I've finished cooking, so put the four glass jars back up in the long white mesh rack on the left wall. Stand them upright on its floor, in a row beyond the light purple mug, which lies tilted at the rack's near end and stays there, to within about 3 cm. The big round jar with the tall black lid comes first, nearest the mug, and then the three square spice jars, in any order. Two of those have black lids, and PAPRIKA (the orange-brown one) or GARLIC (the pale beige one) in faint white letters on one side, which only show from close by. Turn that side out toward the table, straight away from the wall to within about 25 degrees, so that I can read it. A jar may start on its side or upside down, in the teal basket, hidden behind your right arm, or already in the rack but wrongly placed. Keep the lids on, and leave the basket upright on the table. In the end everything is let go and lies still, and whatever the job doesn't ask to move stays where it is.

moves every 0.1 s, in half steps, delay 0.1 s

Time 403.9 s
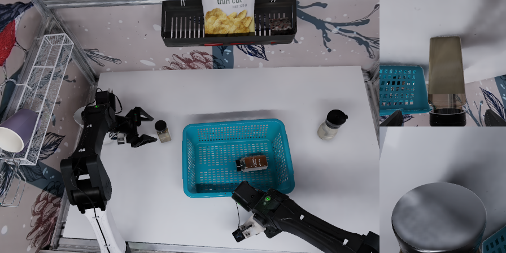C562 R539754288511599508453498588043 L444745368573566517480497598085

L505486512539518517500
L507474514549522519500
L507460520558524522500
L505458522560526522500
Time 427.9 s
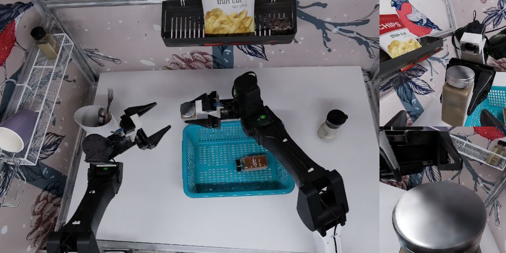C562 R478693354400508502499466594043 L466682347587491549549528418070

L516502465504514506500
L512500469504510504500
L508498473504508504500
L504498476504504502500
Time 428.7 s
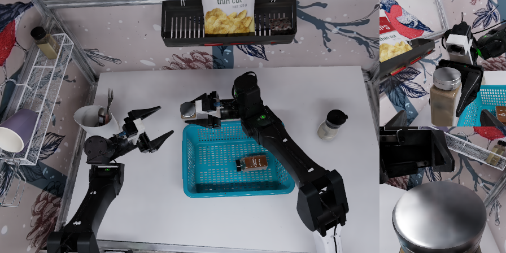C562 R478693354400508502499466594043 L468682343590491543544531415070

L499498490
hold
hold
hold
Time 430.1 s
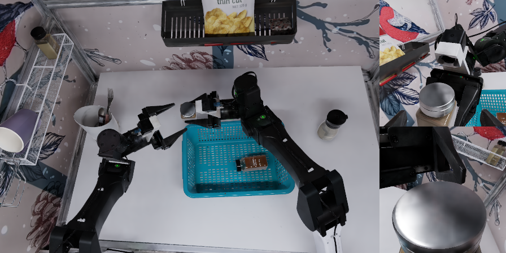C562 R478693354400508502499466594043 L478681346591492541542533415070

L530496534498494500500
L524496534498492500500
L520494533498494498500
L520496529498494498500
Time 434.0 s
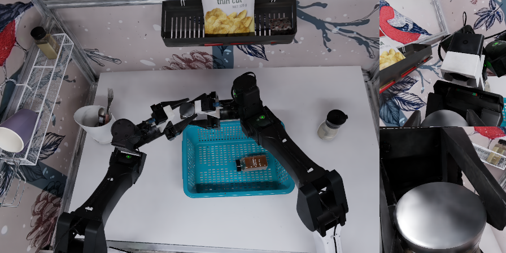C562 R477692354400507501499464593072 L486682351590494543543527414042

R502506500494502498500 L502484498512500501490
R502508500490502497500 L504472498520500501490
R500510498490502497500 L504470498520500501490
R516510495490500497500 L492466507514494499490
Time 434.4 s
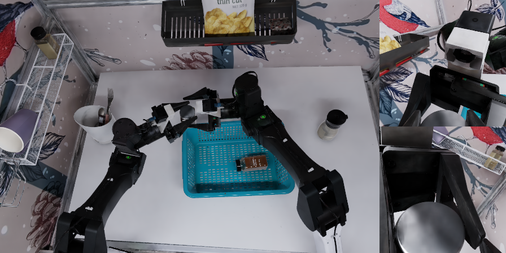C562 R478692354400507502499463593072 L486684351590495543543525413042

R529510490492496497500 L483464519506488498490
R555512490491502493500 L464448532500478496490
R574512491491506491500 L447434544496468494490
R563508490493506492500 L451440539496470494490
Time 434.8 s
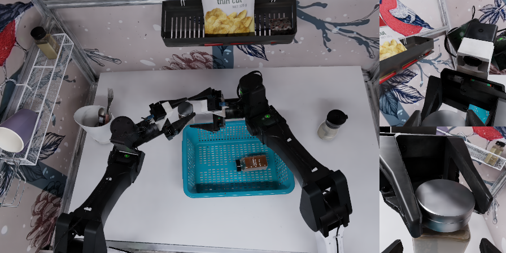C562 R483693355400509502499466594072 L484680354588494547546526415042

R556520474491512487514 L444440538496468494490
R553540458487516479514 L441448542493468492490
R543548459484518477508 L447460540491470493490
R545548459484520473500 L437460540493466490490
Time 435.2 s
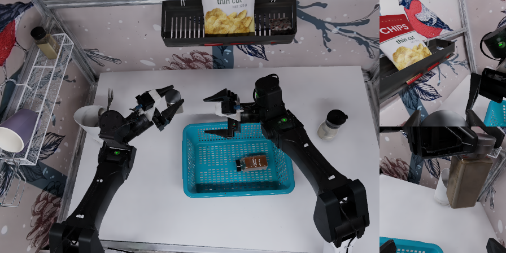C562 R493695350402516509504470595086 L475671360579493560560524424042

R553554460484524469500 L430458539493464490490
R544554469484520473500 L444464530495470492490
R546560469484520467500 L436462528497468490490
R550568467483522459500 L432466527497464490490
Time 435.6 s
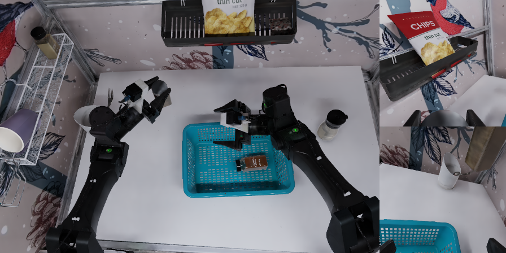C562 R499698345405528517510473596086 L466668365570493571571520433042

R559584458479524449500 L418470532495460488490
R563586456478522445500 L410472532495456488490
R561584458480520443500 L408476528495454488490
R559588458480516441500 L409480524495454488490
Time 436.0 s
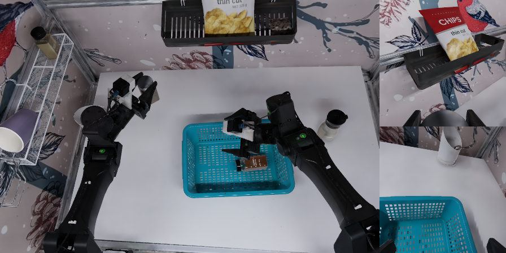C562 R506705341415546524515476596086 L456668370556493582582516445042

R557588460480512439500 L409484520495454488490
R554582462480508437500 L407488516495454488490
R546570465482504437500 L405492512495456488490
R542564471484502439500 L404494508493456488490
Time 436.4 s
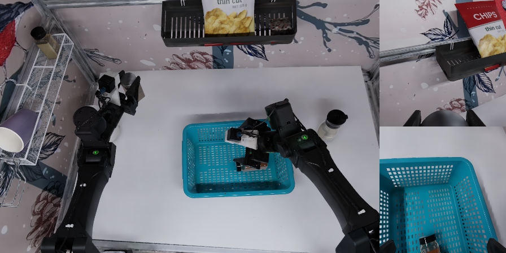C562 R514715337432569526516479596086 L443668373537494593592511463042

R542576475482500437500 L404496504493456486490
R543588477478498435500 L406496500491454487490
R541586481475496434500 L410484496493458488490
R541578481478492435500 L411472494495460490490
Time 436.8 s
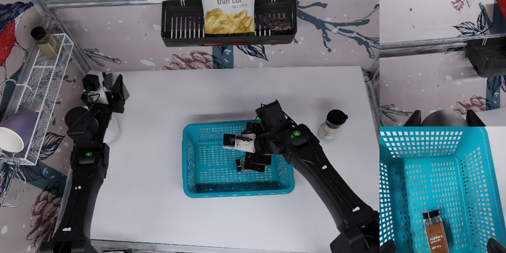C562 R519721335453585524512479597086 L430669375517498599598505483042

R539572483478490435500 L411452490497458490490
R541568481478488435500 L409438484499458490490
R537566483476486437500 L412428480497458490490
R535564482476484439500 L412428476497460490490
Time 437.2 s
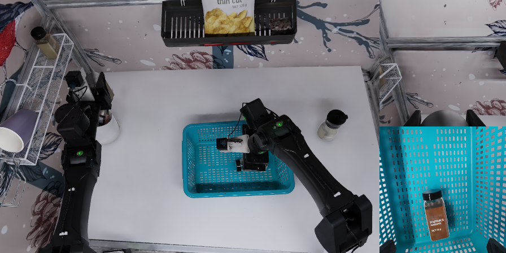C562 R523730336479596517502483599086 L415663375495502600600501505042

R531552480479486451500 L432444479497468492490
R529548480479486455500 L443458480493472492490
R525542482479486459500 L449470483489474491490
R519540487481486461500 L453470485489476491490
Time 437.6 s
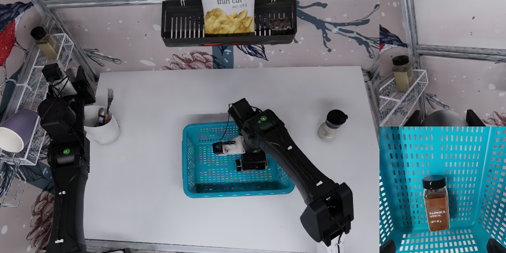C562 R525734337496599512495488599086 L406655372481504598598499519042

R517542483480488465500 L457474491493480492490
R515538481482490471500 L468488500494486494490
R513532481482492477500 L476500508494490496490
R509530483485494481500 L483502511496494496490
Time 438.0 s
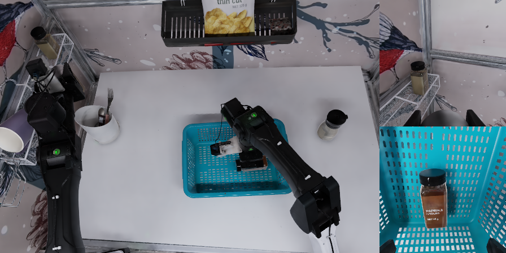C562 R525737338505599510491491599086 L402648369474505597597498526042

R505530484485494485500 L485496511500494498490
R503532484485494485500 L487488509
R503532484485494485500 L487482509504496498490
R501532484487494485500 L487480509504496500490
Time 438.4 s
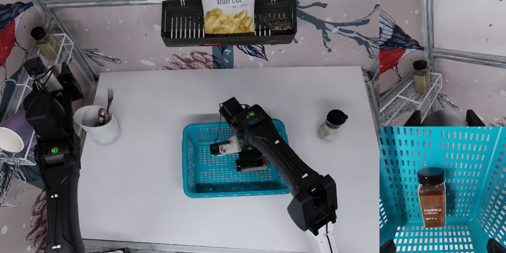C562 R525737339507599509490492599086 L401647369473505596596498527042

R503530482487494487500 L487486509
R505528480485494487500 L491496511
R507528480485494487500 L493500511
R507528480485494487500 L493502511
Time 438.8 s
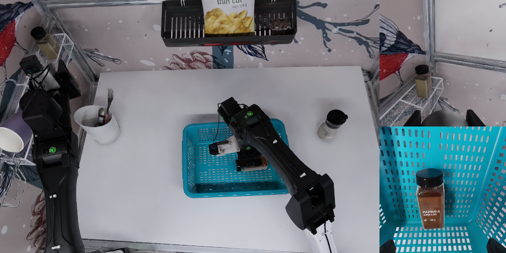C562 R525738340507599509489492599086 L400645369473504596596498527042

R507530480485496487500 L493502511
R505526482487496489500 L493502511
R503514488493498492500 L493500511
R504500494 L494498504
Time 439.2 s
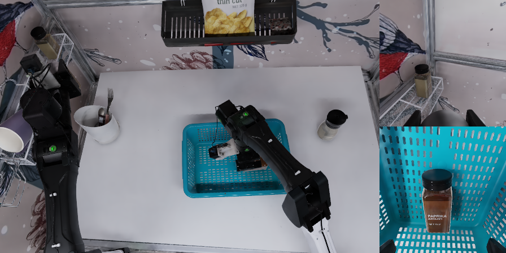C562 R525742337512599503487498599086 L400646370472505596596498528042

R504496498 L496496500
R502496498 L498494498
L500496498
L500496498
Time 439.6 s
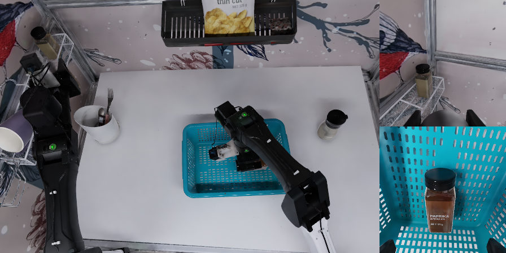C562 R525742337513599503487499599086 L399646371472505596596497529042

L500496498
hold
L502496498
R500496500
R500494502 L502496500
R498494502
R498494502
R499500508504500502485 L489488515506500502490
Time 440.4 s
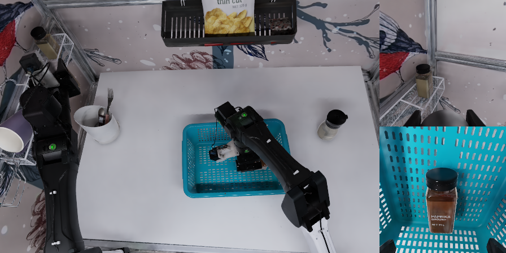C562 R526742337514599503487499599086 L399646371472505596596497529042

R499506514508502501485 L476480532510500503490
R501516514508502499492 L457482553512498505490
R503524514508502497500 L444492568510496505490
R503526514508502497500 L443502574506496504490
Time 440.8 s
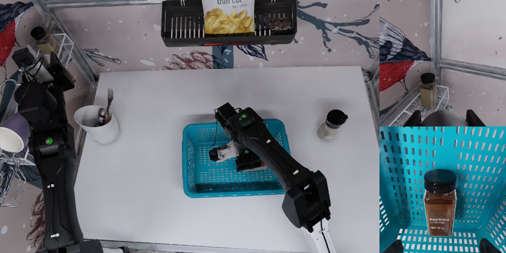C562 R526745337514599504487498599072 L393643376468499595595497532042

R503530512508504497500 L445508574
R503530510508504497500 L449508572502500502490
R503526510508502497500 L456508561
R503526510506502498500 L456510561498502500490
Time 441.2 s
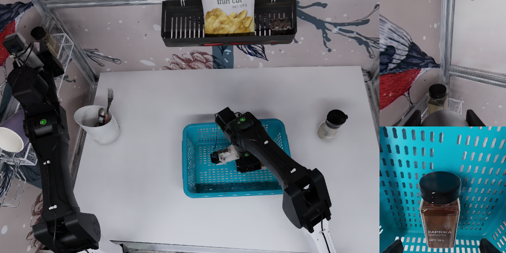C562 R527750337517598504488498599072 L383644386464498593593497535042

R501528510506500498500 L456514561
R503532508506500496500 L456516561496504498490
R502536506504500496500 L458526557492504499490
R502534506504502496500 L467528548492504499490
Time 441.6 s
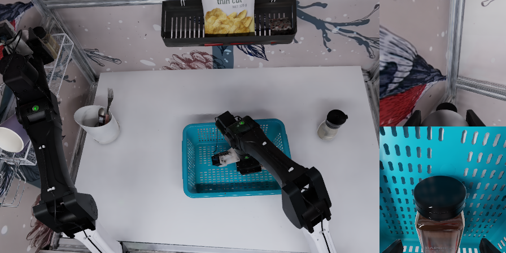C562 R528755337519598505487498599072 L375641395463494593593497537042

R501532508 L475526540494504498490
R502532506502502496500 L488534529494504498490
R502532504 L495540520494504498490
R502530502 L499560520492504497490
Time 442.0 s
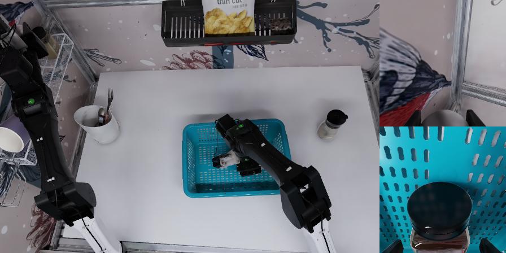C562 R529759337520598506488496599072 L371641399463493592593497537042

R502530498498500496500 L501578522488504497490
R502524498 L503584520488504495490
R502520498496500496500 L509566511492504497490
R502518498 L512540503498504500490
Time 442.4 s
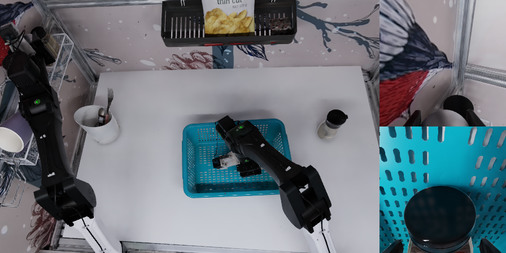C562 R529760337521598506488496599072 L369658404463503593593497538042

R502518498 L516522497500504500490
R502518498 L517504491
R502518498 L516512493
R502518498 L514514493496504498490
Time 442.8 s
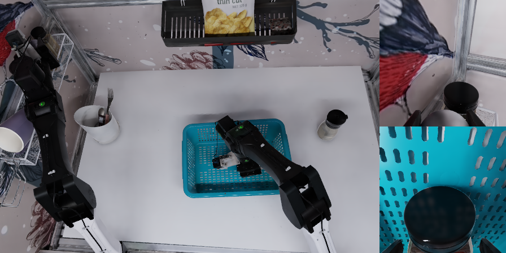C562 R529760337521598506488497599072 L369661404463501593593497537042

R502516498 L512516495494504498490
R502512498498500498460 L512516495492504499520
R500504500500500498460 L514516495492504499520
R498498502500500500460 L514516495492504497519
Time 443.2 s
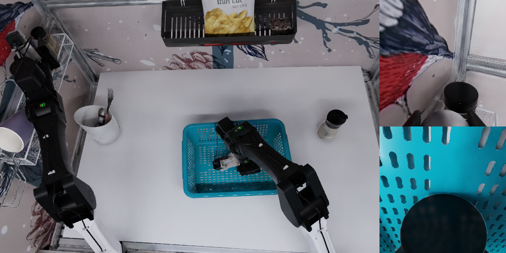C562 R529762337522597504487498599043 L369660404463500593593497537060

R498498500500500500460 L514518495492504497500
R500498500500500500460 L512522497492504497500
R500498500500500500460 L510526499490504497500
L508528503492504497500
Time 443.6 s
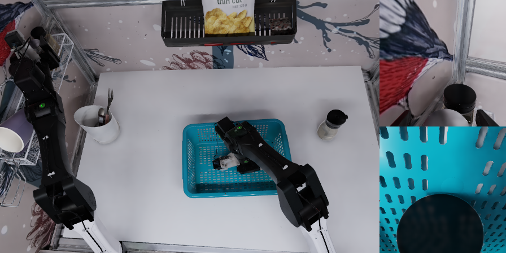C562 R529762337522597504487499599043 L370659403463500593593497537061

R504484494498502498490 L506526504492502497500
R507470487494502496490 L506522502492502497500
R502444494500504498490 L508506495494500498500
R496426504506504502490 L505494492
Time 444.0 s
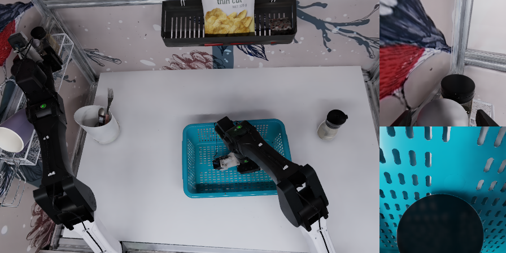C562 R529760336523597503488500599043 L371663403464505593593497536061

R479420517519508509490 L505486486
R468418526529510514490 L505480482
R471432522527510512490 L503484486
R464420529535512518490 L503484486
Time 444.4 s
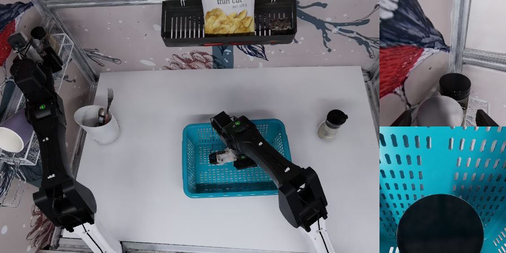C562 R526754338521598508491494599043 L372661401464505593593497536061

R455404541546516525490 L503486486
R461406543544514523490 L503492488
R451398545548516527490 L503486486
R443394548550518531490 L505482484
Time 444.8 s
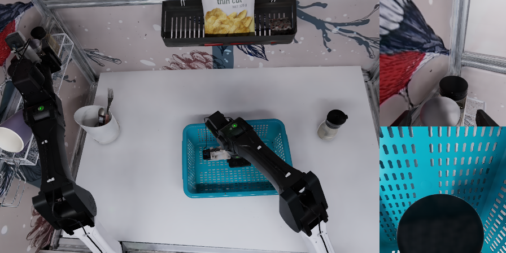C562 R519747341515597519498481598043 L373658399464505593593497536061

R455410541544514525490 L503486488
R447402544546516529490 L503484484
R441394546548518533490 L503482484
R453400543544516531490 L501486486
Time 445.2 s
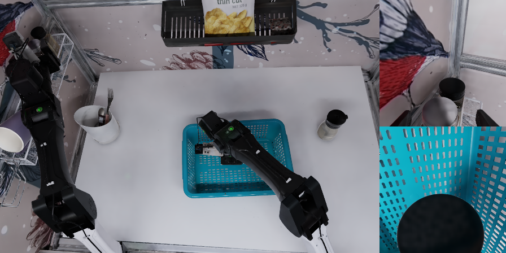C562 R513743343510595529504470595043 L373656397464505593593497536061

R443392544546516535490 L503486486
R437386544549518539490 L505484484
R447394544544516535490 L503486488
R437388542547516539490 L509484485500496500500
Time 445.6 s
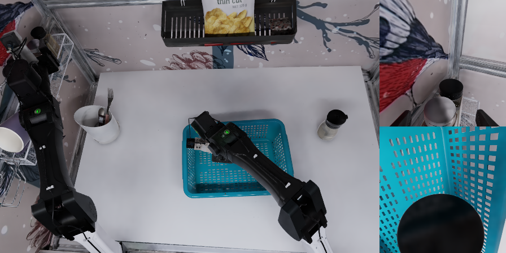C562 R505737346504591540513459590043 L374653394464505593593497536061

R431382545549520543490 L513484485502496502500
R445386542545518539490 L511490487
R433382541547518545490 L515490485
R427384541547520547490 L519490485502494502500
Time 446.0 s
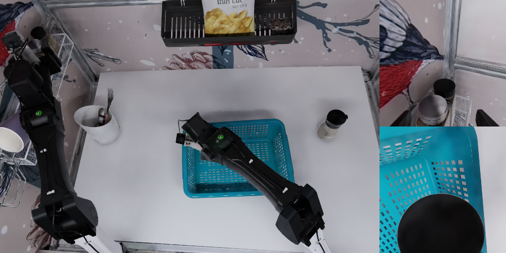C562 R495732349496586552524451584043 L378651392466505594594497534061

R415380542550522553490 L527492484502494500500
R403376541552524559490 L531494482500494500500
R426394539543520549490 L515494487500492500500
R426404539539522549490 L509492485500492500500
